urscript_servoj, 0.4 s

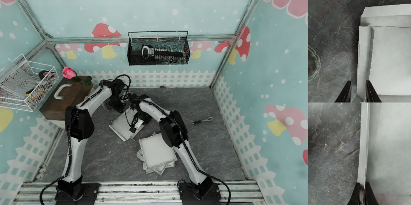R joints 39 141 123 -72 0 -108, 376 -10 29, 0 0 -100, 56 83 0, 7. L joints -19 138 128 -77 0 19, 452 154 70, 3 -1 -100, -60 -80 -1, 20. Camera -53 -79 796, 62 0 -78, 0 -100 0
servoj([0.6735, 2.4643, 2.1546, -1.2586, -0.0032, -1.8914]) # right
rq_move(236) # right
servoj([-0.3267, 2.4094, 2.2315, -1.3521, 0.0019, 0.3249]) # left
rq_move(200) # left

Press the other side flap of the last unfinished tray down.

servoj([0.6746, 2.4673, 2.1546, -1.2626, -0.0032, -1.8916]) # right
rq_move(247) # right
rq_move(201) # left
